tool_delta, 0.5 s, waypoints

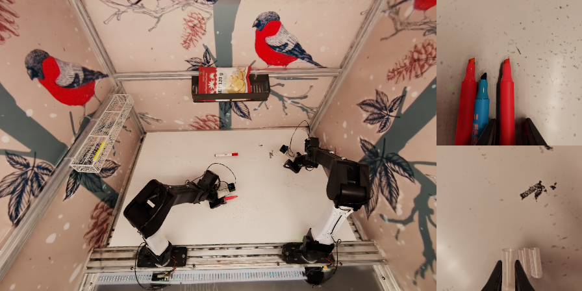R 368 835 543, -37 85 37, 64 -5 77, 14. L 15 867 360, 56 82 14, 24 0 -97, 30. Camera 881, -1 77 64, 100 1 0

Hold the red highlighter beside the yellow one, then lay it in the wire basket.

R501501499500500500486 L500500500500500500501
